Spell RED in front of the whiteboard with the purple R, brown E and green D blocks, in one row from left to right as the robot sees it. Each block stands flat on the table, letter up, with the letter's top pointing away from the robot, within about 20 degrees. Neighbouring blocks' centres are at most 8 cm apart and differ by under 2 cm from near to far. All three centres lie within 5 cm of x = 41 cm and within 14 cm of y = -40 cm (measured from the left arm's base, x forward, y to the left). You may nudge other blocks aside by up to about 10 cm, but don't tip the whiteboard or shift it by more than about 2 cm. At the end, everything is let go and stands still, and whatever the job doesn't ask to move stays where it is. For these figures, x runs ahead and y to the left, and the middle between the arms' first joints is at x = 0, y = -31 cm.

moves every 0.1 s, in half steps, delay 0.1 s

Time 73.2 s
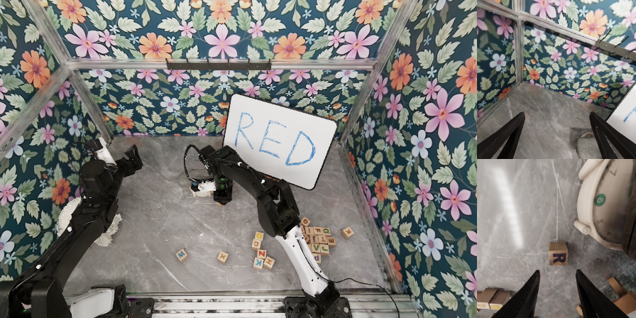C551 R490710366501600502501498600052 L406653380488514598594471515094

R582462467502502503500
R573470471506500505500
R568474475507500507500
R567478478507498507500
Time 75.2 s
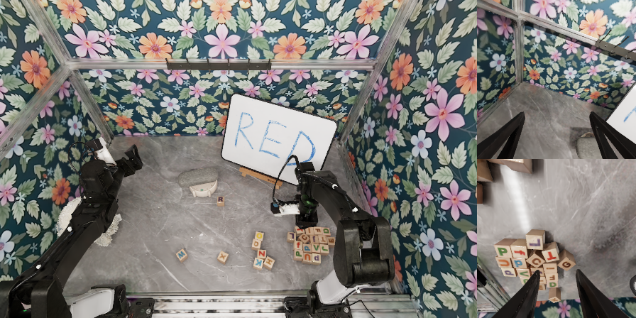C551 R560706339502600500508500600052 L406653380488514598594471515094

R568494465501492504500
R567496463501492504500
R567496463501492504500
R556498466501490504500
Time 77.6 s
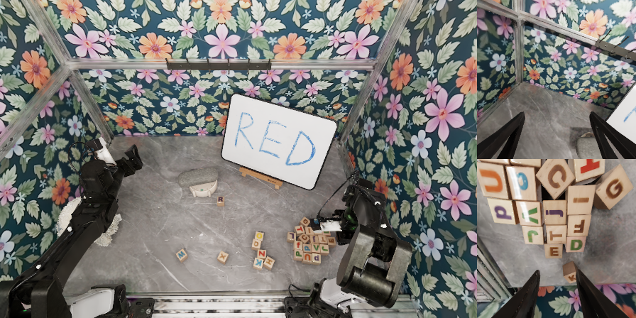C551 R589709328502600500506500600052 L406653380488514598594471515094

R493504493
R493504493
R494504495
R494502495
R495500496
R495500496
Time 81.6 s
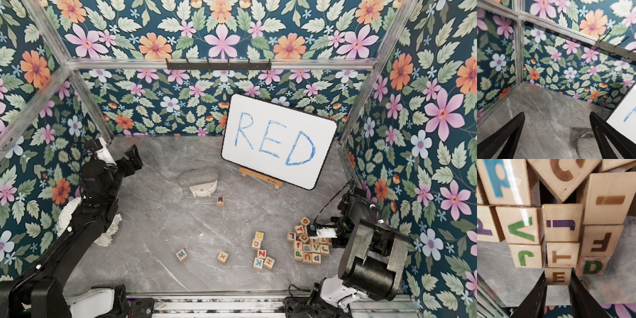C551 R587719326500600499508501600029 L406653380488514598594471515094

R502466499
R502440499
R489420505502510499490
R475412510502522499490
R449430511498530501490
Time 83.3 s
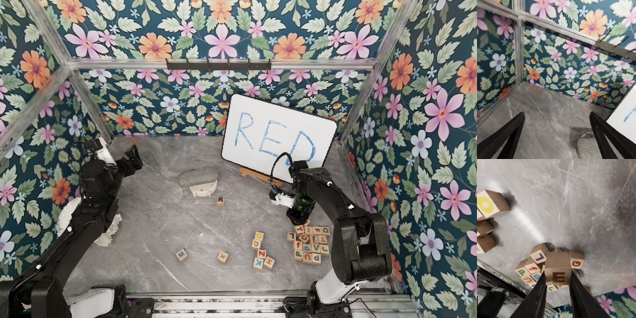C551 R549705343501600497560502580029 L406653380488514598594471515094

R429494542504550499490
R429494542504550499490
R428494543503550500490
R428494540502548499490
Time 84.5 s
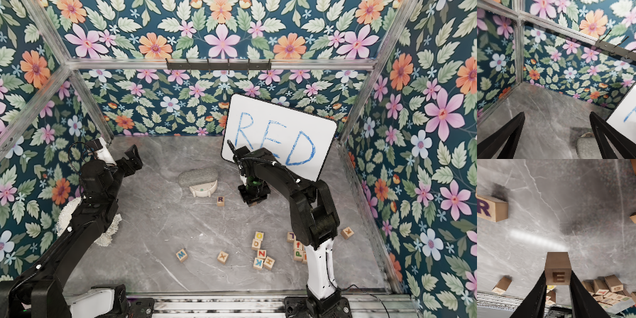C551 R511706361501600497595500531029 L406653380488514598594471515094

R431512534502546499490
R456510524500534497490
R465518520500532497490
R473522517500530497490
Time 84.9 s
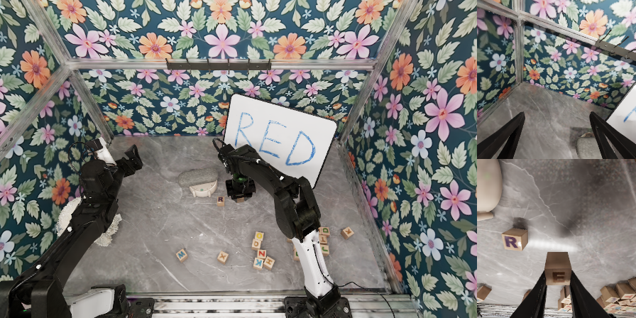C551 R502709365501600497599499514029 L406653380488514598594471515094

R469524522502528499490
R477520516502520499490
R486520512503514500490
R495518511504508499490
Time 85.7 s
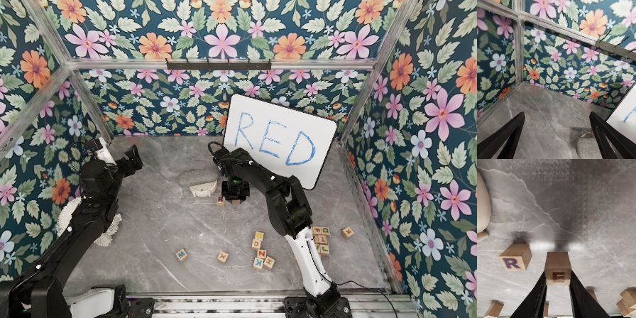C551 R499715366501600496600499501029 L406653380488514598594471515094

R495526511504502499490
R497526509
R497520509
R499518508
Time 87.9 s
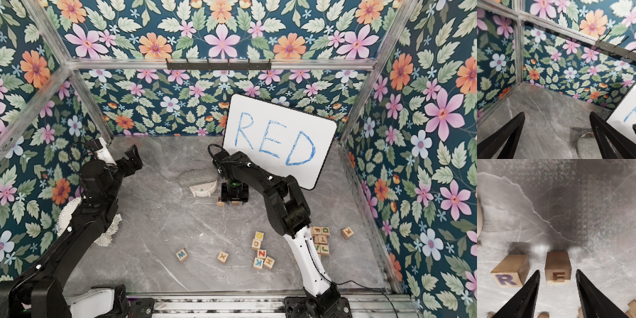C551 R498719368502600498600498500052 L406653380488514598594471515094

hold
R499470498
R500440500
R512422496501492502500
R528418491501484502500
R556434476497474500500
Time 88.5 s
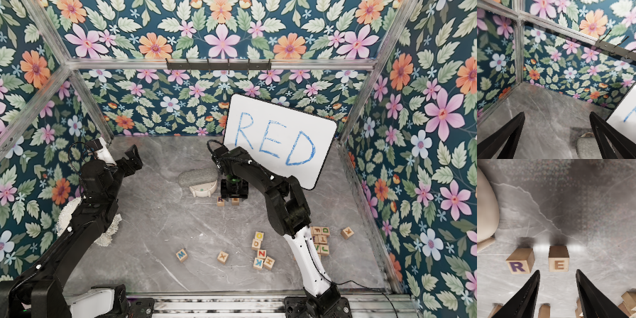C551 R499713368502600497600498502052 L406653380488514598594471515094

R573434471501468502500
R584442471502466503500
R584452473505464507500
R576464479507460507500
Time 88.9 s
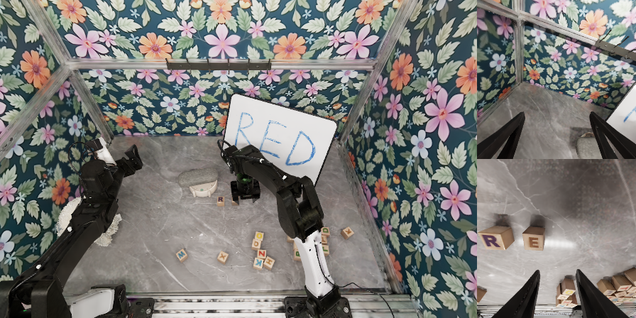C551 R512708362505600494599496515052 L406653380488514598594471515094

R572474481508458509500
R570476485508458509500
R571476487511458509500
R571476487511458509500
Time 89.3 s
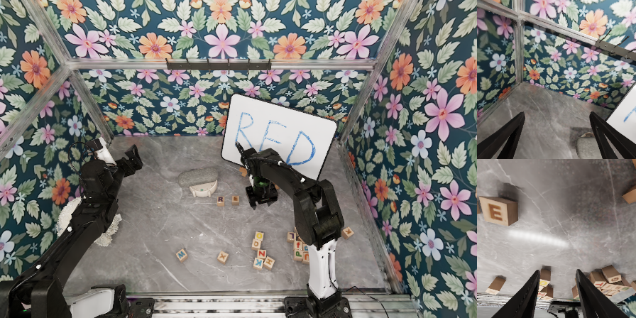C551 R525707357505600492595498531052 L406653380488514598594471515094

R572478484511458509500
R571478487510456508500
R571480487510456508500
R572482484510456508500
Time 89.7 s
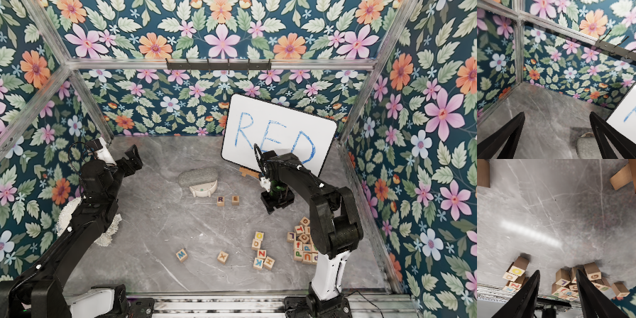C551 R538706353504600493589500546052 L406653380488514598594471515094

R572482481509456506500
R572482481509456506500
R572484481509454506500
R573486479509454506500
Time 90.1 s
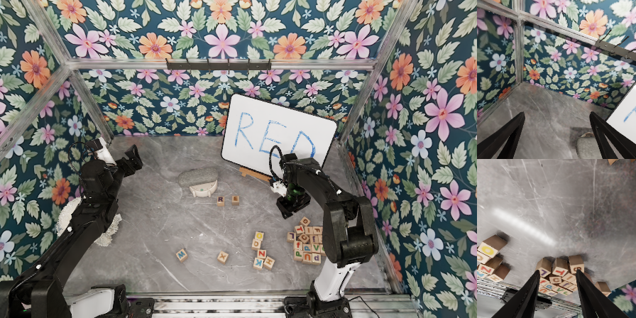C551 R552706348503600494580501560052 L406653380488514598594471515094

R574486477509454506500
R573486479511454505500
R573488479509454503500
R570490478508454504500
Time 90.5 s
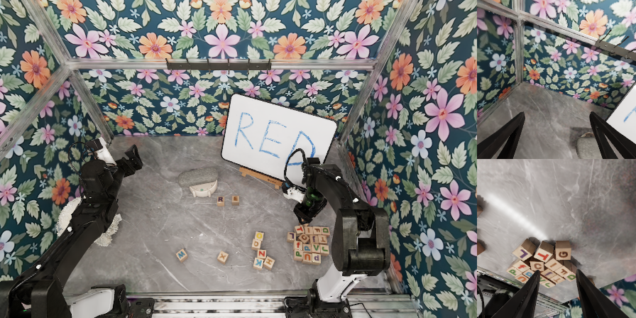C551 R565706343502600494569502572052 L406653380488514598594471515094

R568492479508454504500
R561494482508452504500
R552494483507452503500
R540494487508452501500
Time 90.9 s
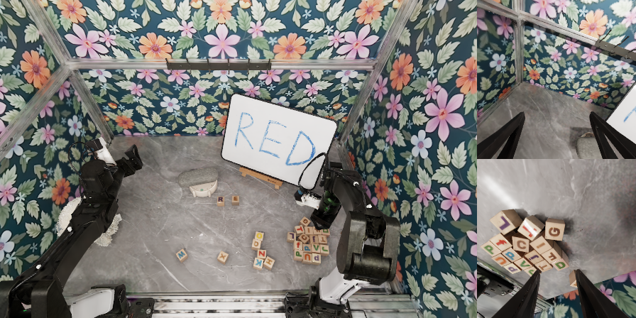C551 R577706339502600494556504583052 L406653380488514598594471515094

R534496489508454501500
R526496492508456501500
R523494494507456503500
R517496496507456503500
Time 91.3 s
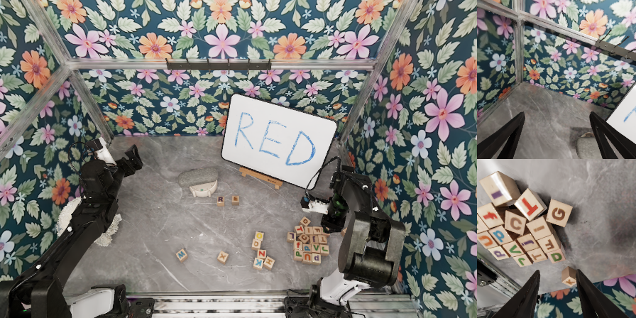C551 R582707337501600495540504592052 L406653380488514598594471515094

R514496495507458503500
R511500495507458503500
R509502496507460503500
R507504495507460503500
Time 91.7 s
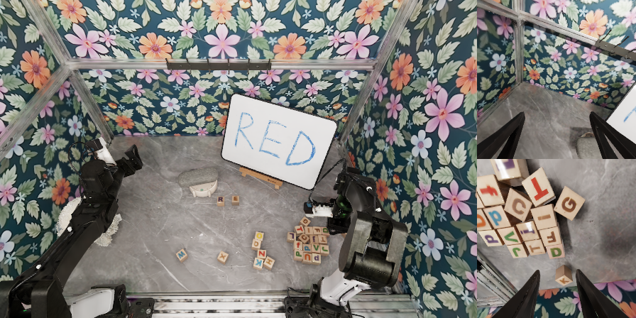C551 R585708336501600496522504597052 L406653380488514598594471515094

R503506498507460503500
R502502499504470502500
R498498501504480502500
R498496501504488502500
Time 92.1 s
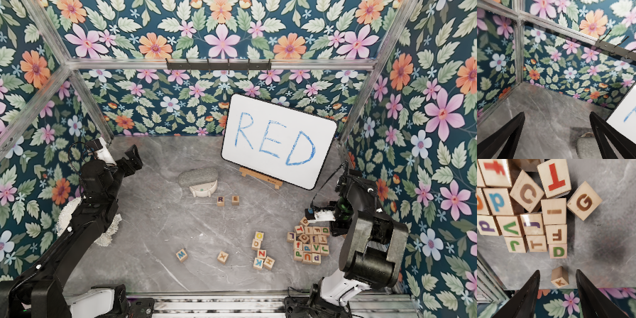C551 R586709336501600496508503600052 L406653380488514598594471515094

R498496501504492502500
R497496500504496502500
R497496500
R497496500
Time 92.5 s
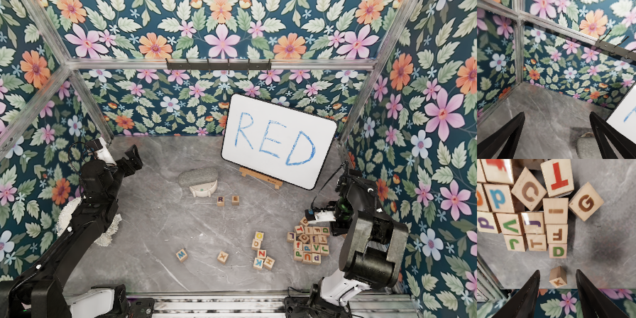C551 R586709336502600497506503600052 L406653380488514598594471515094

R497496500
R497494500
R497496500
R497496500
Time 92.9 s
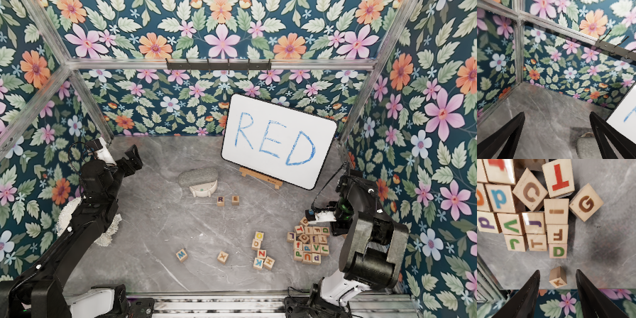C551 R586709336501600498505502600052 L406653380488514598594471515094

hold
hold
hold
R500514500
R500528500500502500500
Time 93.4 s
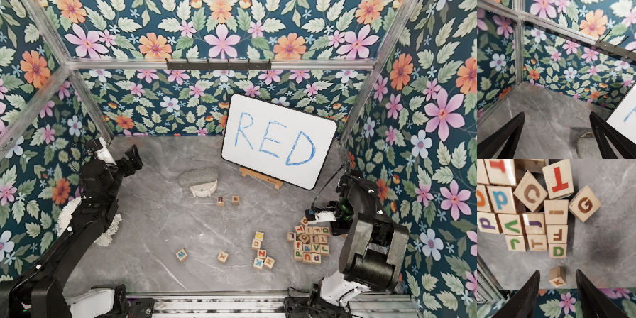C551 R585709336501600498505502600052 L406653380488514598594471515094

R500526500
R501528504
R501528509502504499500
R500532507
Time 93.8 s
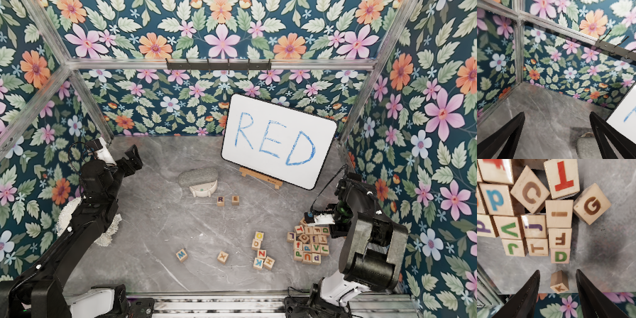C551 R585712335501600499505501600052 L406653380488514598594471515094

R502528506
R502526506
R499526506
R495528503
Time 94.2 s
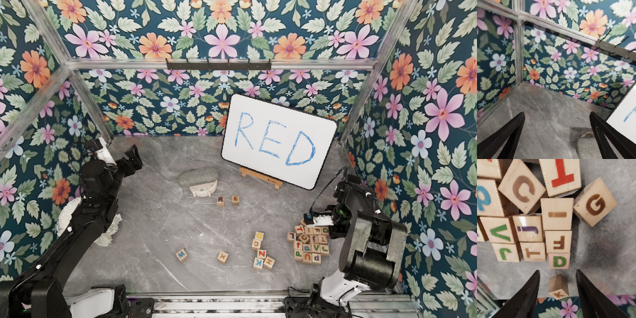C551 R585715336501600500506500600052 L406653380488514598594471515094

R494530502496504501500
R494528502
R495522503
R497516502
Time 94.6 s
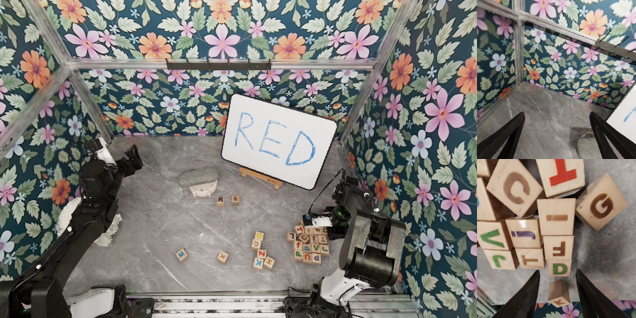C551 R585718335501600500506500600052 L406653380488514598594471515094

R497512502
R497512502
R497512500
R497510500
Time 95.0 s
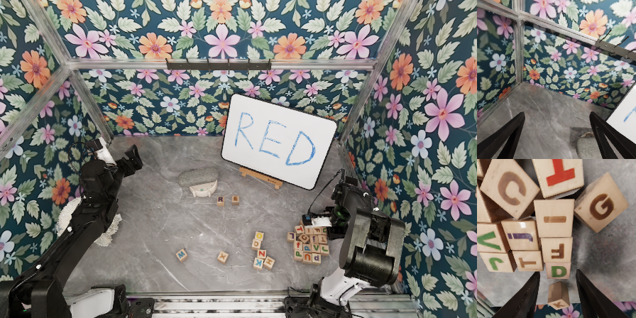C551 R585719336501600499507501600052 L406653380488514598594471515094

R500504500
hold
hold
hold
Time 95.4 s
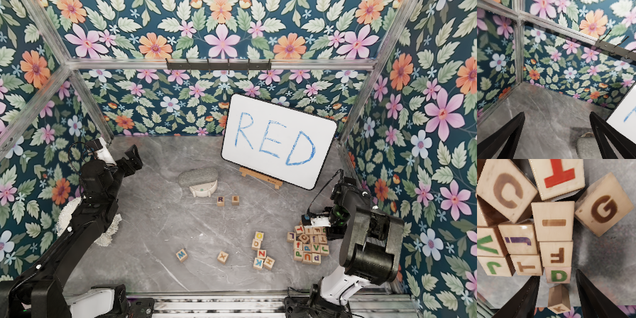C551 R584719336500600498508501600052 L406653380488514598594471515094

R503500500500500500460
R503500500500500500460
R503500500500500500468
R503500500500500500472
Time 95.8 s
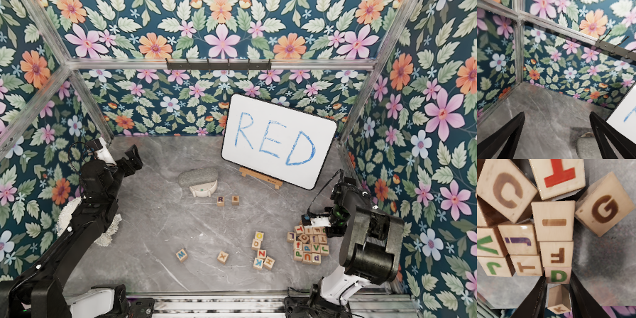C551 R584719336500600498508502600029 L406653380488514598594471515094

R503500500500500500472
R503500500500500500472
R500472500
R500444500
R487424506500514500490
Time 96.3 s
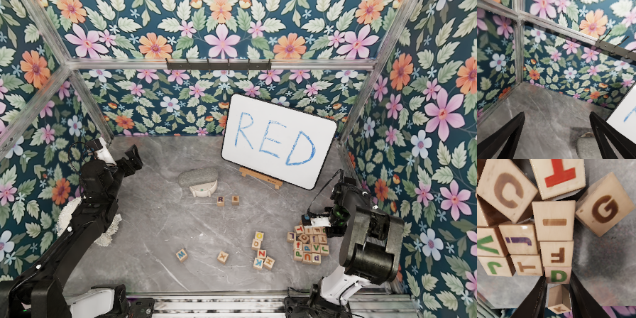C551 R584718336500600497508503600029 L406653380488514598594471515094

R474412511502526499490
R448426512502538499490
R430442512500546500490
R421462513498552501490
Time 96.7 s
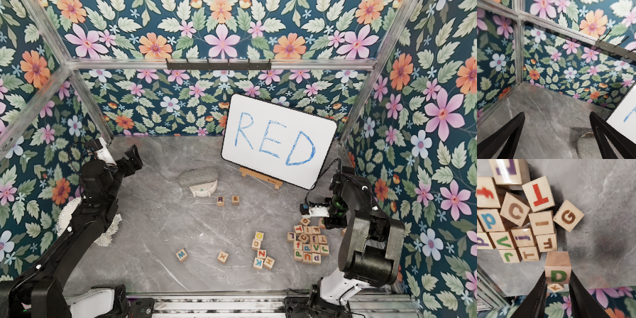C551 R578708340501600499519501598029 L406653380488514598594471515094

R423470519498558501490
R425478525500560500490
R425486528500560500490
R423492527500560500490
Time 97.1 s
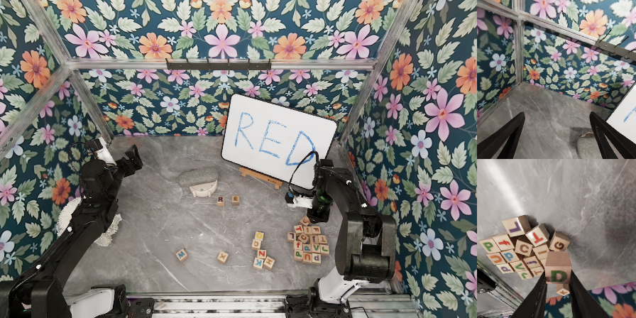C551 R565705345501600498541501591029 L406653380488514598594471515094

R423492529500562500490
R424492534502562499490
R425492535502562499490
R425492535502560499490
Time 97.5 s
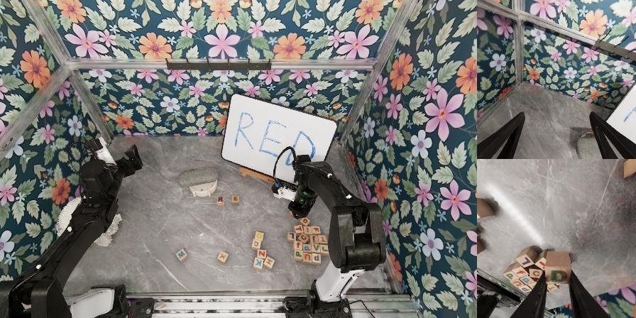C551 R552706350501600497562501578029 L406653380488514598594471515094

R426490534502560499490
R426490534502560499490
R425492533502560499490
R425492533502560499490
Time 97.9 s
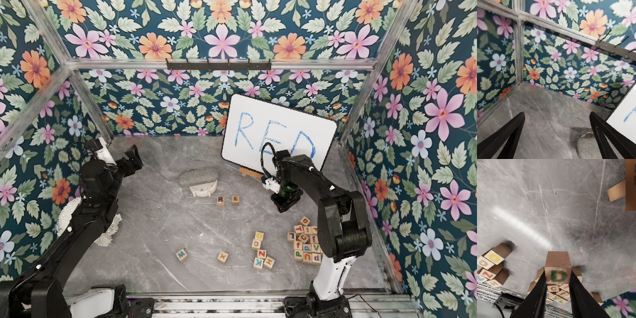C551 R539706356501600497580501560029 L406653380488514598594471515094

R424494534502558499490
R424494534503558498490
R424496534503558498490
R424500531502558499490
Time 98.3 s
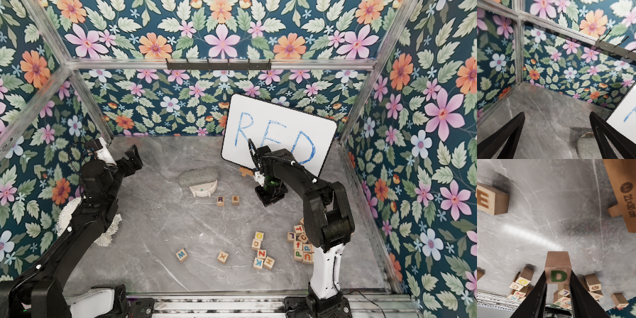C551 R526707361501600497592500538029 L406653380488514598594471515094

R427506531502558499490
R453502520502544499490
R461512517502540499490
R467516516502538499490
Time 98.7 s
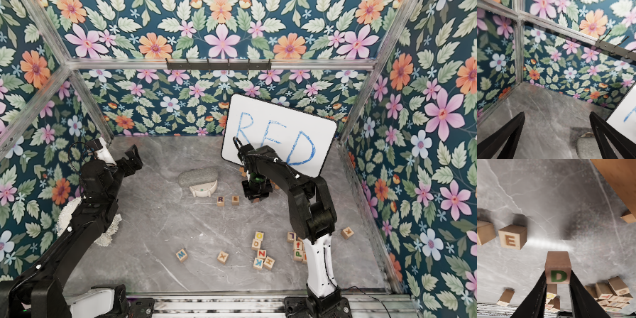C551 R517710365501600496598499517029 L406653380488514598594471515094

R463520521503536500490
R471514515504524499490
R482512513506516501490
R488510514508510501490
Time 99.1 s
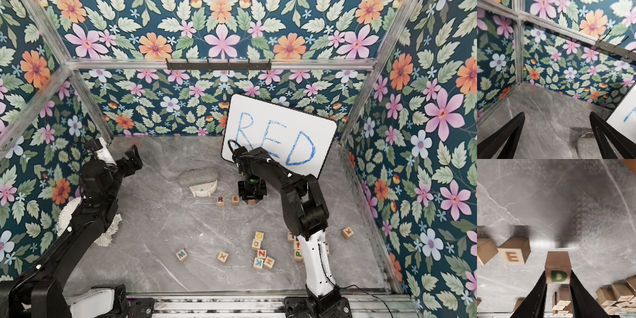C551 R514714366502600494600498504029 L406653380488514598594471515094

R490516514507508503490
R492520510506506501490
R495524506
R495524506
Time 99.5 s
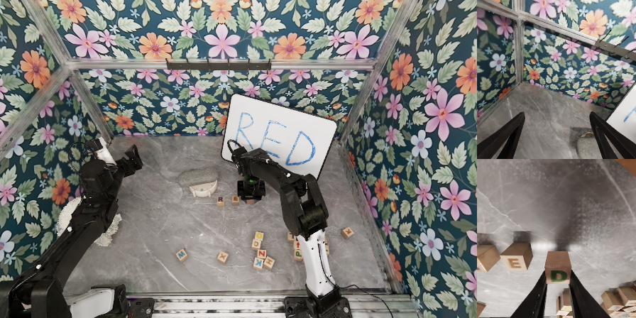C551 R513716367501600496600499501029 L406653380488514598594471515094

R495524506
R495522506503504500490
R495516503
R495510503
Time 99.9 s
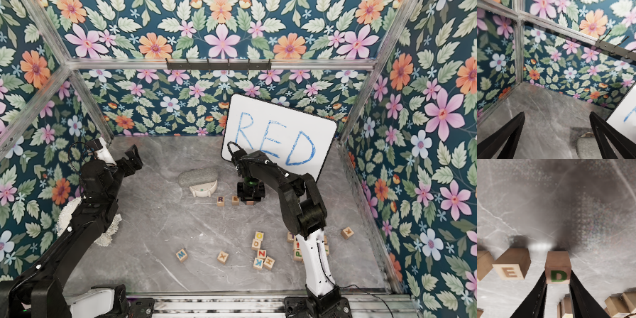C551 R513718367501600496600499500029 L406653380488514598594471515094

R497506502
R497506502
R497506502
R497504502
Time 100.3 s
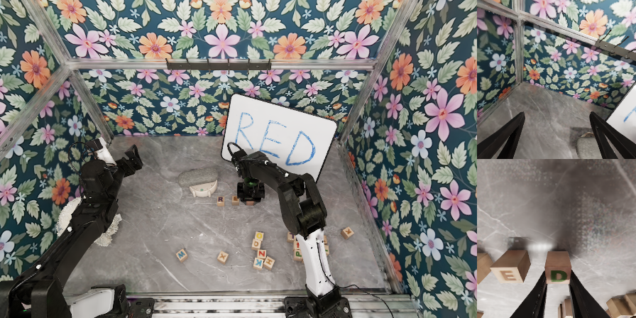C551 R513719367501600496600499499029 L406653380488514598594471515094

R497502502
hold
hold
hold
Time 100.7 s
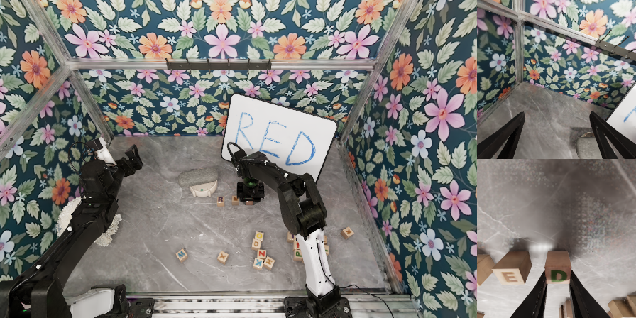C551 R512719368500600497600500499029 L406653380488514598594471515094

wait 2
R502502499500498497524
R503502500500498497524
R503502500502500499521
hold
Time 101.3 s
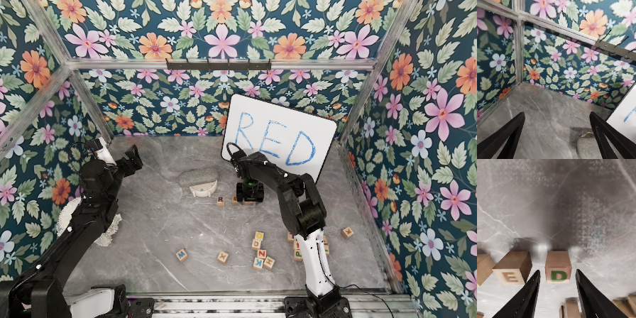C551 R512719368501600497600499499051 L406653380488514598594471515094

hold
R500496503
R500466503
R500436503
R502410496
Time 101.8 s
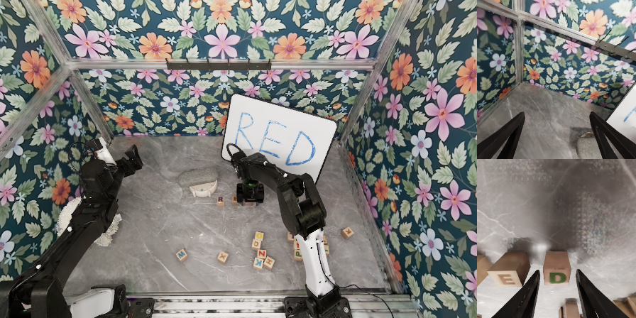C551 R513719367502600496600498499052 L406653380488514598594471515094

R504392492
R517390471
R525386456
R530388445
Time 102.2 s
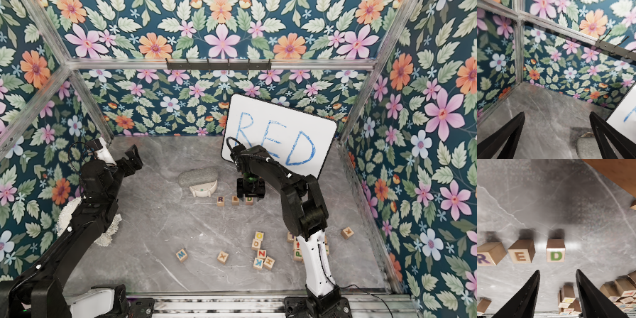C551 R513707366502600496600498499052 L406653380488514598594471515094

R534396440
R528430449
R518458466
R509480482
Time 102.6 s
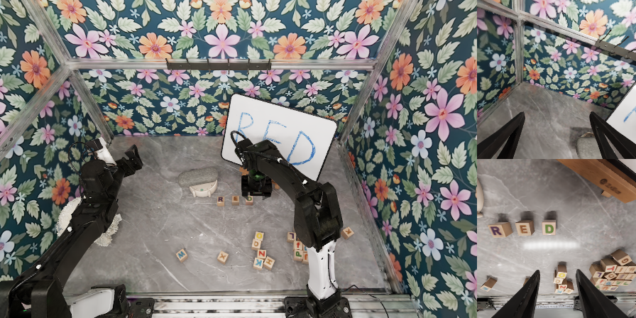C551 R517696360501600499600499499052 L406653380488514598594471515094

R505486487
R505486489
R505486489
R503484491
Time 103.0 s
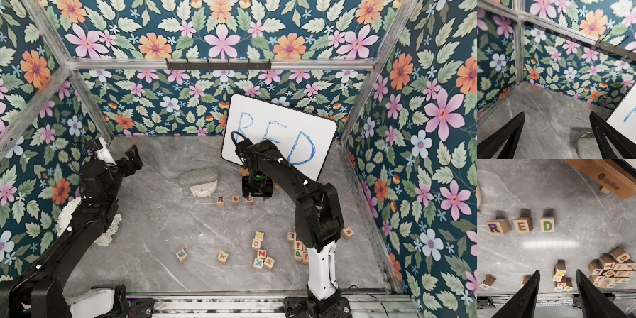C551 R517696359502600497600498499052 L406653380488514598594471515094

R503484493
R500486497
R499492498
hold
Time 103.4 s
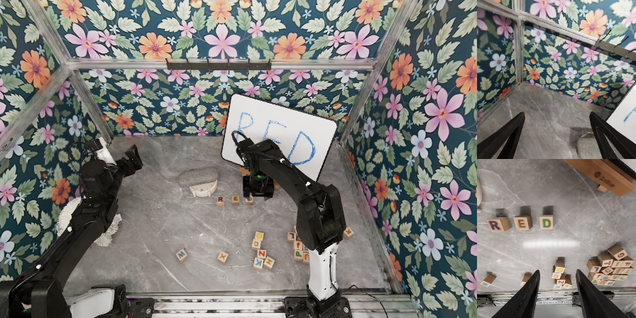C551 R518694358501600498600499499052 L406653380488514598594471515094

hold
hold
hold
hold
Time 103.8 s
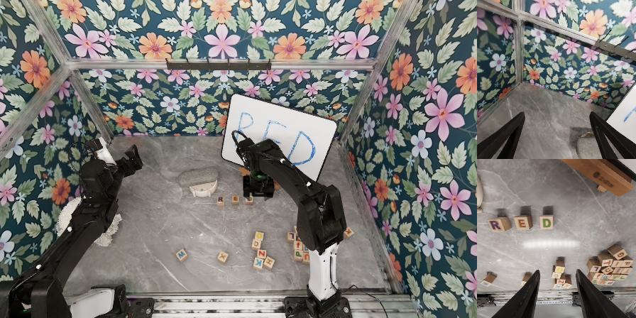C551 R518694358501600498600499499052 L406653380488514598594471515094

hold
hold
hold
hold
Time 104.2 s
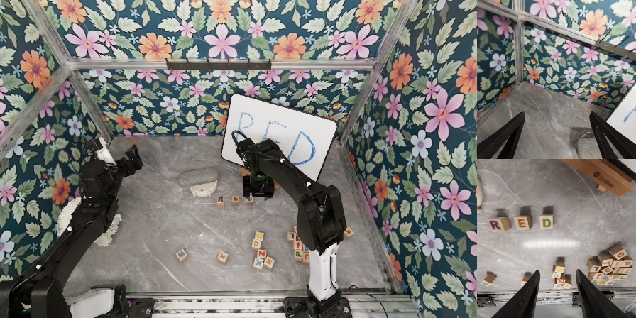C551 R518694358501600498600499499052 L406653380488514598594471515094

hold
hold
hold
hold
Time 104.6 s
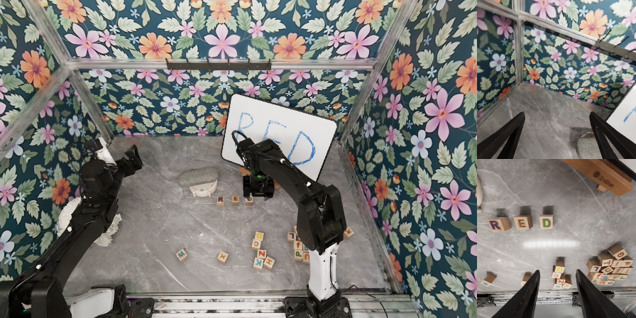C551 R518694358501600498600499499052 L406653380488514598594471515094

done
